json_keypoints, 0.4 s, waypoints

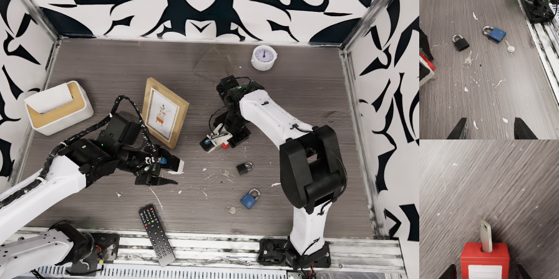R 339 -106 25, -12 14 -98, 77 63 0, 54. L 195 42 136, -10 -76 -65, -99 14 -1, 45. Camera 66 -47 777, 34 0 -94, 3 -100 1
{"right": {"points": [353.0, -122.6, 142.7, 310.5, -129.7, 24.8, 367.7, -82.9, 24.5]}, "left": {"points": [206.7, 133.0, 213.1, 162.3, 46.8, 135.2, 227.2, 37.7, 135.9]}}

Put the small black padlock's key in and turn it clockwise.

{"right": {"points": [326.2, -140.8, 195.6, 284.2, -146.3, 77.2, 344.2, -101.3, 77.5]}, "left": {"points": [206.7, 133.0, 213.1, 161.8, 46.8, 135.2, 227.6, 37.6, 135.9]}}
